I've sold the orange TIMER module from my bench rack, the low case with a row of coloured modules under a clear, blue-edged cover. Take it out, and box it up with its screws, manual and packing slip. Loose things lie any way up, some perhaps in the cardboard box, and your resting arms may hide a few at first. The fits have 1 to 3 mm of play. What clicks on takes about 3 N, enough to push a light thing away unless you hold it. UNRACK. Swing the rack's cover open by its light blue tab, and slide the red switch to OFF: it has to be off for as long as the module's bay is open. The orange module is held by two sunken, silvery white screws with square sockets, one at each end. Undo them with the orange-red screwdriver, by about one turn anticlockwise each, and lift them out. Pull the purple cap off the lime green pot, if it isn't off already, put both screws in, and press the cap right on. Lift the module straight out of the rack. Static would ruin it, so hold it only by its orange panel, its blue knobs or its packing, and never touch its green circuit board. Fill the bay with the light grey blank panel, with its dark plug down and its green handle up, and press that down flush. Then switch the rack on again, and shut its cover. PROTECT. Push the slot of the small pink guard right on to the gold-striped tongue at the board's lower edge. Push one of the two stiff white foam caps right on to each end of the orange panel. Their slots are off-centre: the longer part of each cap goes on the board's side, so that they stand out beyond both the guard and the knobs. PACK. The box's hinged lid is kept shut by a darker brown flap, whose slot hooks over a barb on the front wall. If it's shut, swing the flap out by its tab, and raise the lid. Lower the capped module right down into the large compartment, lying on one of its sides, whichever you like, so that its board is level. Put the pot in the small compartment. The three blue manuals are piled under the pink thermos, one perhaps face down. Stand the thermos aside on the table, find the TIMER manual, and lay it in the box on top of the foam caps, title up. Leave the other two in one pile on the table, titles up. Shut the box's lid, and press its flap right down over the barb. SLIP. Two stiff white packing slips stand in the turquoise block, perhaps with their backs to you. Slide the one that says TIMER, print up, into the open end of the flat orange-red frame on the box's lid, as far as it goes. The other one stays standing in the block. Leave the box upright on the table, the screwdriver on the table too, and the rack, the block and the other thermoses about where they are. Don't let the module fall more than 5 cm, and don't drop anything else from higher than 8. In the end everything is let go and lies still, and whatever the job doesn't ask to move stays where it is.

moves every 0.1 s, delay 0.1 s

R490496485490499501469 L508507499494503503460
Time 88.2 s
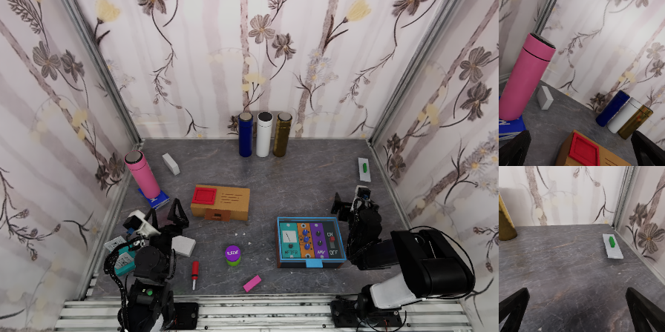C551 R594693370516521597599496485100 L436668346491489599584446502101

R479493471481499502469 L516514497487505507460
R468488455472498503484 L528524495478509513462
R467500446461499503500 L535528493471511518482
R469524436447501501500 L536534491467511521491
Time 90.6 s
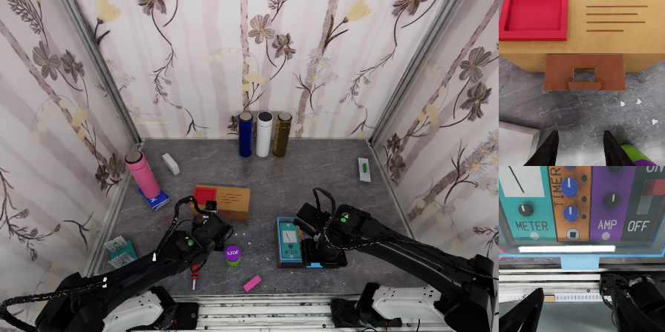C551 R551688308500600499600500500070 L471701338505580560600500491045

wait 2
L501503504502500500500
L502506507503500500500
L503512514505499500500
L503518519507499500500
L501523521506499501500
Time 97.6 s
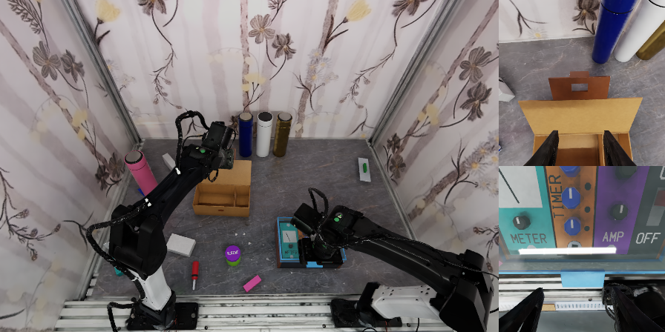C551 R550694311500600499600500500070 L477668394506574567600500492045

R503514500
R503514500
R504515500
R504515499
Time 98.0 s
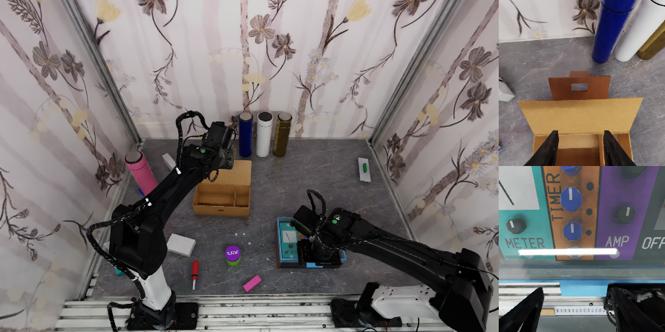C551 R550697311500600499600500500070 L477668394506574567600500492045

R504512499
R504509499
R504507499
R505506498
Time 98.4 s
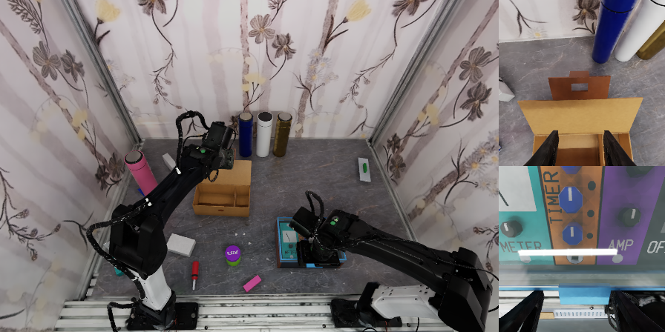C551 R550698311500600499600500500070 L477668394506574567600500492045

R505506498
R505506498
R504505499
R502503500
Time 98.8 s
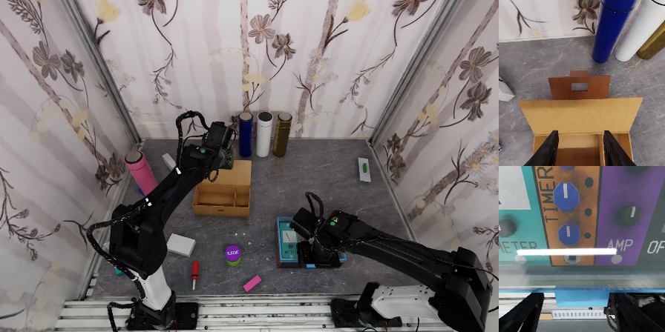C551 R550700311500600499600500500070 L477668393506574567600500492045

hold
hold
hold
R501501501500501500475
R500501501500501500475
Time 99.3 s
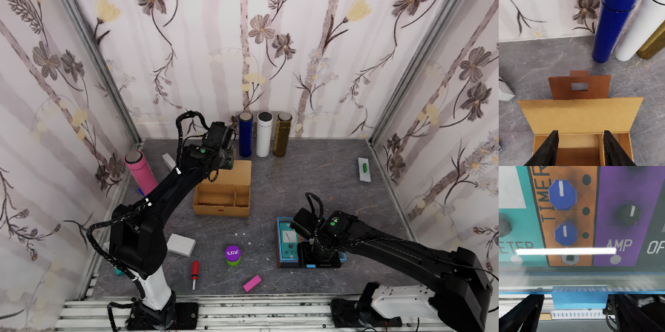C551 R551700310501600498600499500064 L477668393506574567600500492045

R500500501501501500486
R498500501501501501495
R498500501501501501495
R498500501501501501495
R498495502502501501505
R498491504
R498482506504501501500
R498472508505501501500
R497461514508501501500
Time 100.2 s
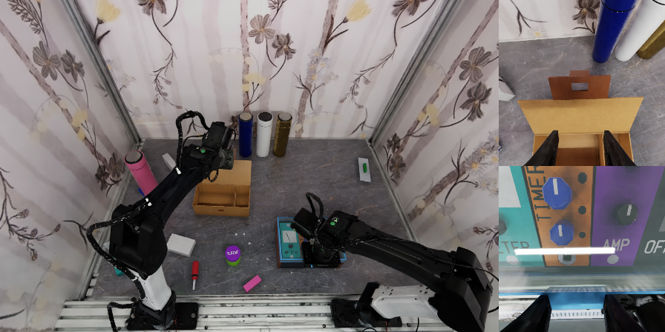C551 R551700310502600498600498500050 L477668393506574567600500492045

R497453519510501501500
R498451523511501501500
R498450528512501501500
R498452533513501501500
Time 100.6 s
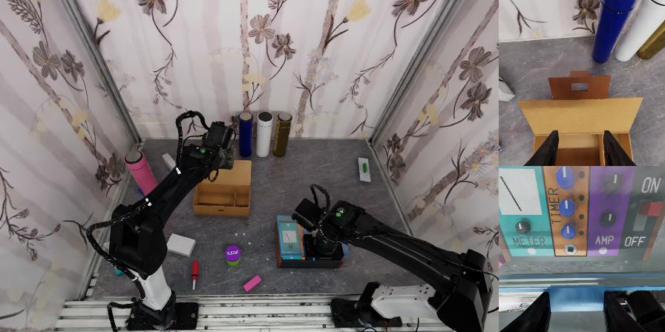C551 R551689313502600501600498500050 L477668394506574567600500492045

R498453537514501502500
R498455542515501502500
R498456547517502502500
R498460551518502502500
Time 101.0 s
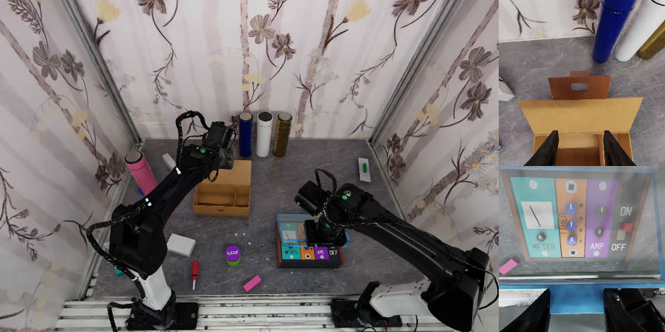C551 R551679320503600504600497501050 L477668394506574567600500492045

R498463555519502502500
R498466559519502502500
R498469564520502501500
R498474567521502501500
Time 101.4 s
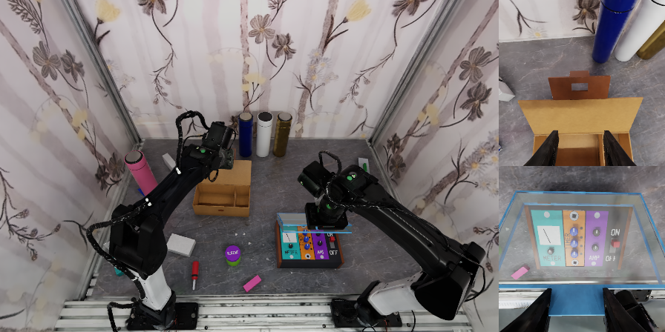C551 R551671330501600508600499501050 L477668394506574567600500492045

R498478569522501500500
R498483572522501500500
R498487576523501499500
R498494577522500499500
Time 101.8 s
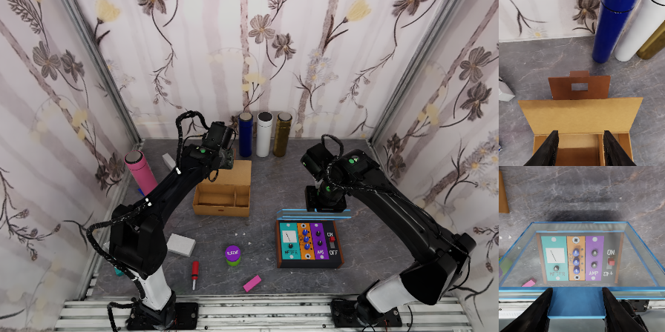C551 R551666344500598518600501498050 L477668394506574567600500492045

R498500575521499498500
R498507570518498498500
R498512564515497498500
R498517558512497498500
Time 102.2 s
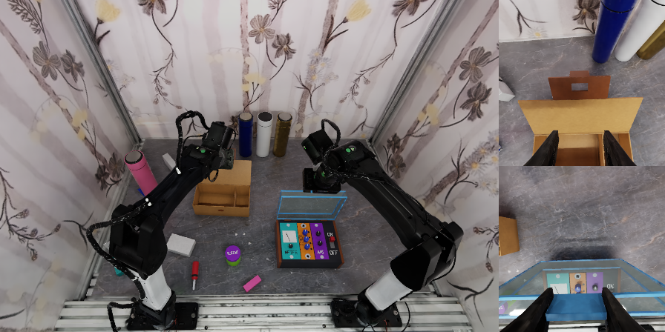C551 R551667363501594534600501496050 L477668394506574567600500492045

R498520552510497498500
R498521543509497499500
R498521536508497500500
R498519529506498500500
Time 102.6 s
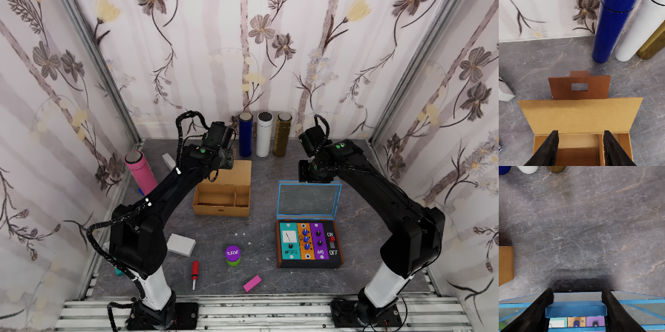C551 R551673377502590543600499498050 L477668394506574567600500492045

R498518525505498501500
R498516520504499501500
R498512516504500501500
R499508511
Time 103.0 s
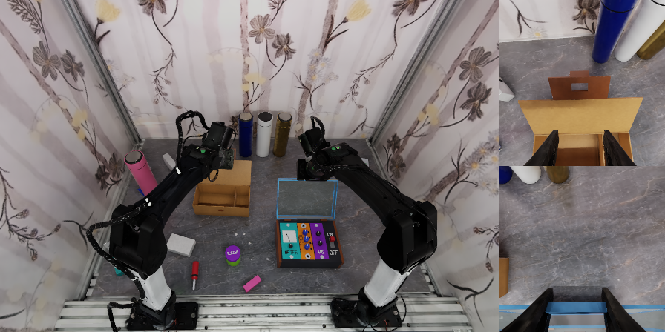C551 R551677382501589546600499500050 L477668394506574567600500492045

R499505508
R499504506
R499503505
R499502505
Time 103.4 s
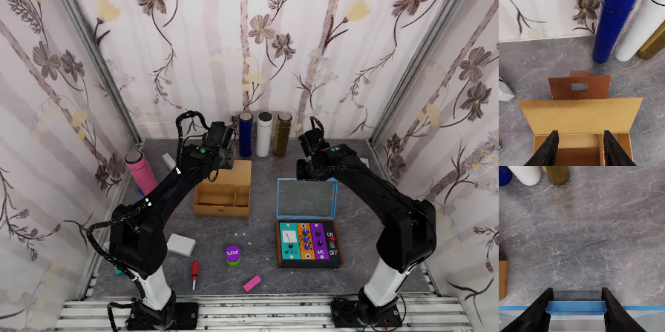C551 R551678383500589546600500500050 L477668394506574567600500492045

R499502505
R499502504
R499501504
R499500503
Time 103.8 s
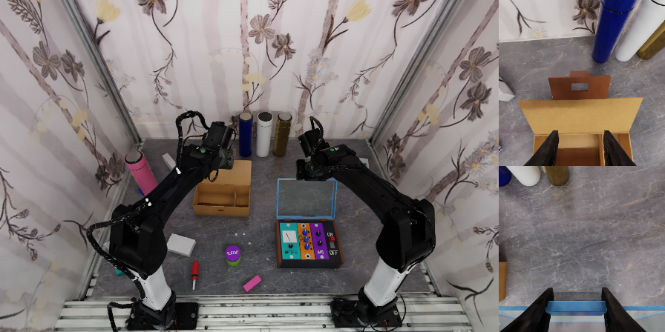C551 R551679384501588547600500500050 L477668394506574567600500492045

R499499502
R499498501
R499498501
R499498501
R500498501
R500498501
R500498501
R500498501
R500498501
R500498501
R500498501
R501498501
R501498501
R500498501
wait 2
R501498501500500500518
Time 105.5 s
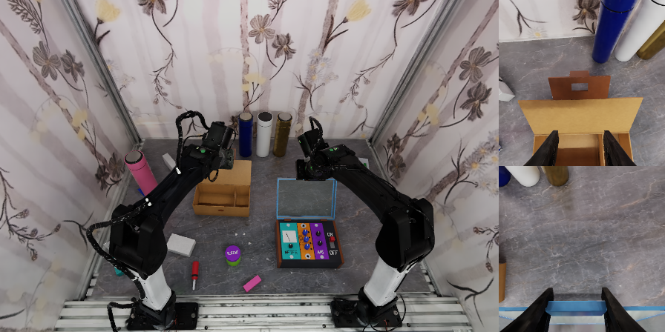C551 R551680384501588547600499500050 L477668394506574567600500492045

R501498501500500500518
R499499499499499501512
R496501496498497501500
R496501496497497501500
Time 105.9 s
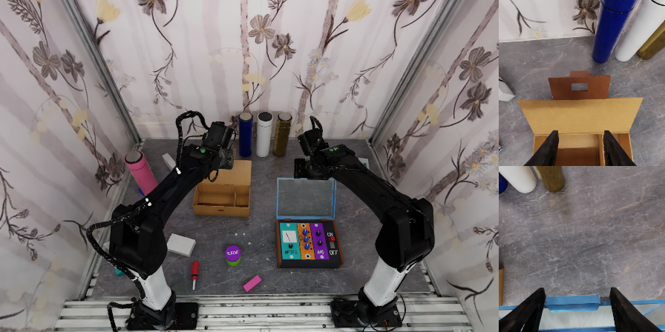C551 R552679385503587549600498497067 L477668394506574567600500492045

R496501496497497501500
R496497493498497501500
R497493491498497501500
R499485486498498500500
R499475483
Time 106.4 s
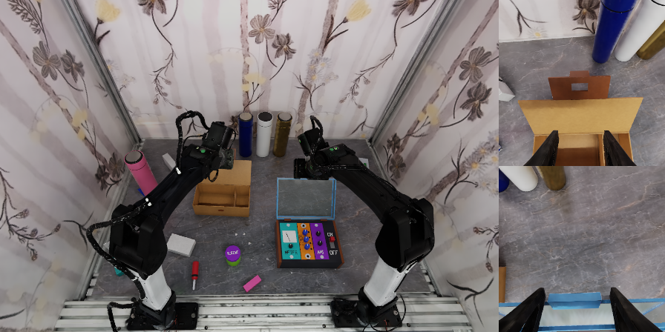C551 R552678384502588547600499497067 L477668394506574567600500492045

R501474478498492499500
R504477473497486498500
R509484468495479496500
R510491467494474494500
